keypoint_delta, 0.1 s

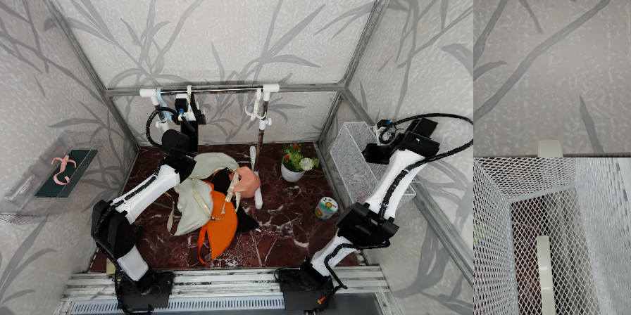R 488 555 478, 6 77 64, 99 2 -11, 30. L -162 362 574, -2 -52 85, 100 1 3, 12. Camera 897, -1 76 65, 100 1 0

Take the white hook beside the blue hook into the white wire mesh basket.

R500499500500500500500499500 L500481493489492495513492496
